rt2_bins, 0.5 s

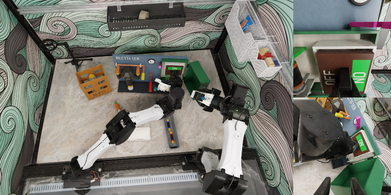R 269 -276 268, 68 56 -47, 72 -40 57, 30. L 435 -205 197, 100 -9 1, -1 -1 100, 13. Camera -103 -26 992, 46 -2 -89, -7 -100 -1

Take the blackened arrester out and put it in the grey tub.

0 128 128 128 128 128 128 175 129 128 128 128 128 127 255
